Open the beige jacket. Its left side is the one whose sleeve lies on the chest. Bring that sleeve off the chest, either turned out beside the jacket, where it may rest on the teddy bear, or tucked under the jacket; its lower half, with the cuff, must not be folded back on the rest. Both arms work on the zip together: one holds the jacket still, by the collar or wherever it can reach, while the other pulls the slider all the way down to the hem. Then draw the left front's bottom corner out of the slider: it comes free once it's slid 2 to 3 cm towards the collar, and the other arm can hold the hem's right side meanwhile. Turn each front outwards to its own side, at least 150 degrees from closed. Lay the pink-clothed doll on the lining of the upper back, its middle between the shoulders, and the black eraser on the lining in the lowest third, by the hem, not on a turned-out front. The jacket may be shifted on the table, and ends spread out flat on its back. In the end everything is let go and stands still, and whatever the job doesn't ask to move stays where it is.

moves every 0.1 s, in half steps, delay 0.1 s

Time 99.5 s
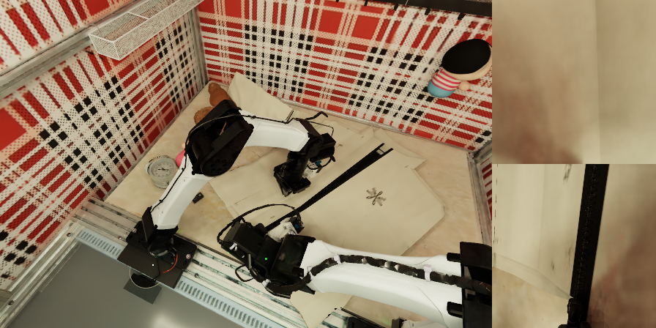C553 R504658307483581556550556434009 L531673349492599492552497415007

R486476497510502513493 L539498544520498480494
R483478501507502512493 L539498549522498480494
R484480503507502512493 L539500549522498480494
R484480503507502512493 L539500549522498480494
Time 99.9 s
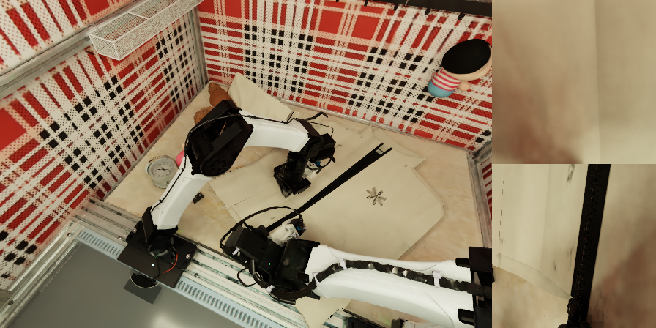C553 R505657306482580558549558435009 L531673349492599491553496415007

R484480503507502512493 L539500550522498480494
R485482505506502513493 L539500550522498480494
R484482503506502513493 L539500550522498480494
R484482503506502513493 L539500550522498480494
R484498507498502505493 L535500546522498481494
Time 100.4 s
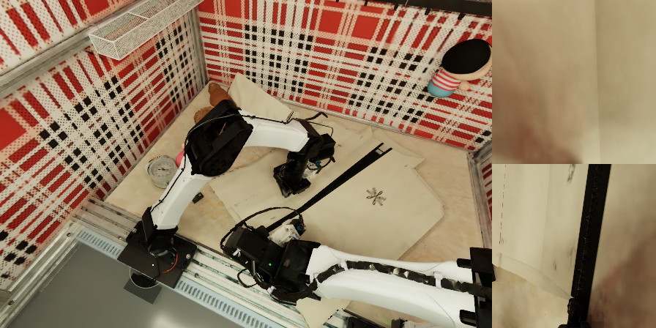C553 R505657306482579558549559436009 L531673348492599491553496415007

R485516511488504498493 L530500539521498482494
R486532513480504494493 L526502534521498482494
R487544516476504491493 L524502531520498485494
R494542516481506491493 L524502531518496486494
R500544515483506490493 L522500525513494485494
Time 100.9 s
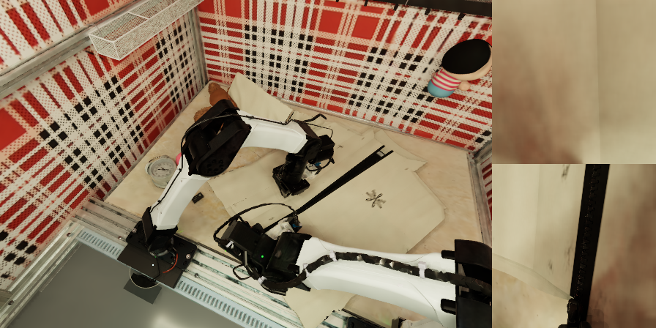C553 R503660306484585550551550431009 L531673349493600494551499414007

R503542516484506487493 L520500522511492486494
R505542517484506487493 L520500520510492487494
R507540516486506489493 L517500519510492489494
R509538516488506488493 L515500515509492490494
